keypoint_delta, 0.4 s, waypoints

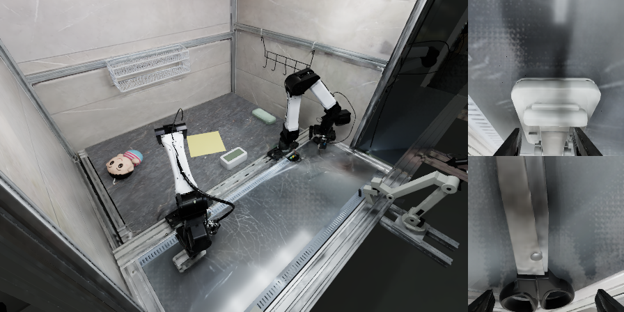R 494 789 1013, 2 96 28, -98 -4 20, 91. L -160 775 351, -20 97 -13, 64 3 -77, 47. Camera 807, 0 67 74, 100 0 0

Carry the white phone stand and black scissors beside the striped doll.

R505511503507497500507504501 L501510495499499500504501493
